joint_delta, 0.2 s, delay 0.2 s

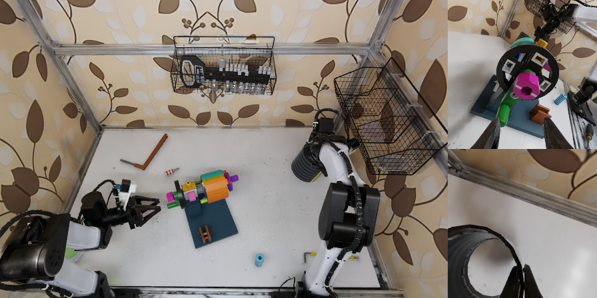R joints -9 107 88 -49 24 56, 418 -433 145, 28 -44 -85, -92 -38 -10, 6. L joints 6 90 14 58 75 -12, 263 168 136, 35 -93 -8, -80 -34 50, 44. Camera -112 -78 901, 63 3 -78, 2 -100 -2

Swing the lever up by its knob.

R522482464514289487494 L494480533303465813499
